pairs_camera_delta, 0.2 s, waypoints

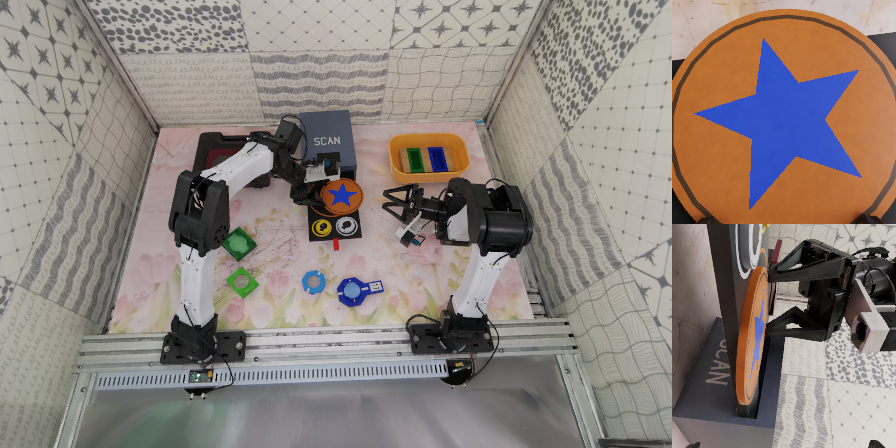R 141 -64 984, -96 -21 18, -9 -40 -91, 71. L -41 -87 1018, 63 40 67, -5 88 -48, 68. Camera 941, 0 -49 -87

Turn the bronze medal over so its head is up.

R: position x=+0 y=+0 z=+0 rotation rx=+0.0 ry=+0.2 rz=-0.1 grip=+1 | L: position x=+15 y=+3 z=+0 rotation rx=-0.7 ry=-0.6 rz=+1.4 grip=+1
